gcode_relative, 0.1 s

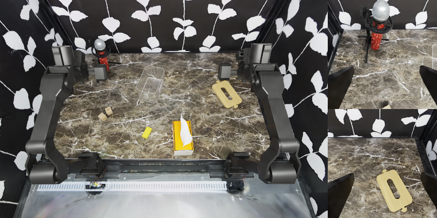R 360 -308 289, 78 -2 -63, -1 -100 2, 86. L 357 307 287, 78 -1 -63, 0 -100 1, 86. Camera -152 -13 859, 49 1 -87, 0 -100 -1

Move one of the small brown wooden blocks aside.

T2 G91 G1 X0.8 Y-0.2 Z-3.9 A0.6 B0.6 C-0.5 S86.0
